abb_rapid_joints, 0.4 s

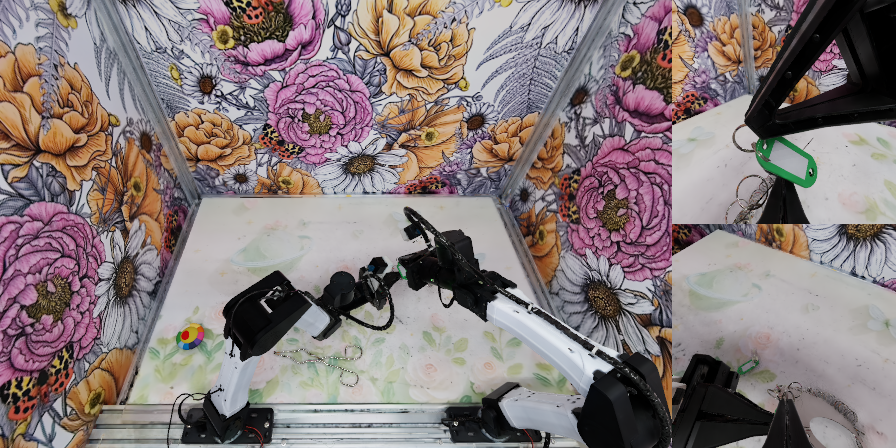R joints 26 72 50 -14 -9 -3, 328 -114 192, 65 49 -58, 57 -82 -5, 1. L joints -47 118 47 70 16 -1, 318 -105 137, 46 -89 -2, -89 -46 1, 2. Camera -138 58 886, 65 0 -76, 0 -100 0
T_ROB_R: MoveAbsJ [26.2,71.8,49.5,-14.5,-9.1,-2.7], vmax, fine, tool0;
T_ROB_R: g_MoveTo 1.1;
T_ROB_L: MoveAbsJ [-47.0,118.1,47.2,70.0,15.6,-1.0], vmax, fine, tool0;
T_ROB_L: g_MoveTo 1.6;

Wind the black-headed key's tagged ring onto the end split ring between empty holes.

T_ROB_R: MoveAbsJ [25.5,70.0,47.5,-17.8,-8.2,-3.1], vmax, fine, tool0;
T_ROB_R: g_MoveTo 0.0;
T_ROB_L: MoveAbsJ [-46.2,118.4,47.3,70.8,13.9,-1.0], vmax, fine, tool0;
T_ROB_L: g_MoveTo 0.0;
